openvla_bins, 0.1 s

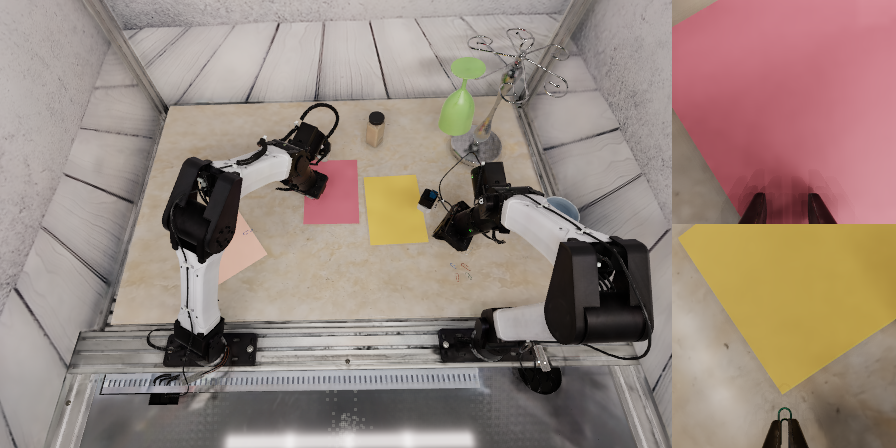R 250 25 856, -39 26 88, 52 -73 44, 6. L -62 -95 969, 18 19 97, 89 40 -24, 22. Camera 825, -2 -47 -88

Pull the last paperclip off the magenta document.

133 134 129 128 131 131 7 128 128 128 128 128 128 58
